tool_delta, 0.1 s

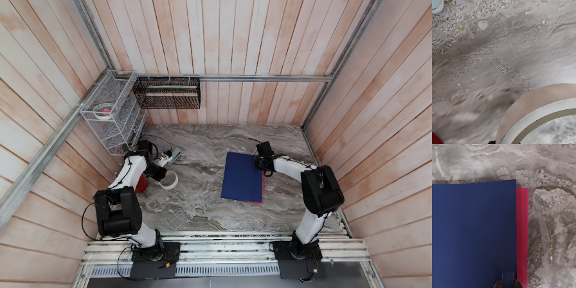R 263 850 530, 9 87 48, 98 0 -18, 8. L -272 796 432, 14 97 21, 86 -2 -51, 12. Camera 892, 0 78 63, 100 0 0

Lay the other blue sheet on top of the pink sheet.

R498501501500500500492 L500500500500500500488
